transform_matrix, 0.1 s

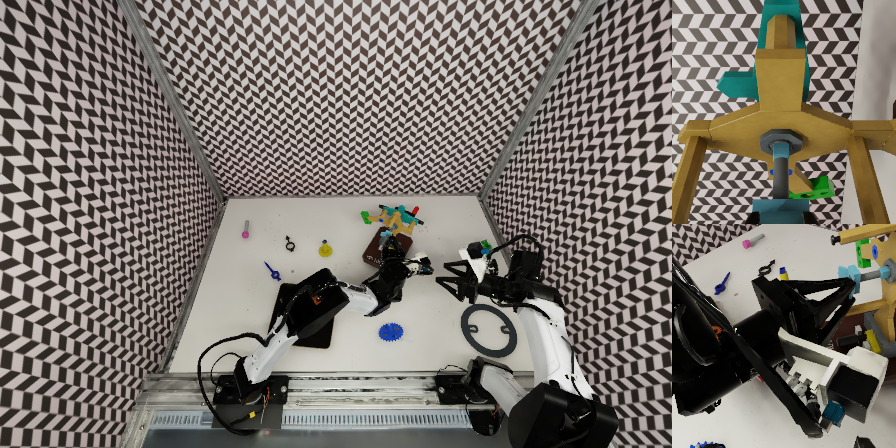R 242 -227 211, 50 79 -35, 78 -59 -20, 56. L 397 -112 146, 99 -13 -2, -2 0 -100, 19. Camera -120 56 881, 63 1 -78, 0 -100 -2
right matrix: 0.366 0.782 0.504 0.242 0.169 -0.589 0.790 -0.227 0.915 -0.204 -0.348 0.211; gripper: 0.056
left matrix: -0.125 -0.018 0.992 0.397 -0.992 0.001 -0.125 -0.112 0.001 -1.000 -0.018 0.146; gripper: 0.019

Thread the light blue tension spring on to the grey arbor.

right matrix: 0.365 0.783 0.504 0.242 0.169 -0.588 0.791 -0.227 0.916 -0.204 -0.346 0.211
left matrix: -0.131 -0.020 0.991 0.414 -0.991 0.020 -0.131 -0.122 -0.017 -1.000 -0.023 0.145; gripper: 0.000
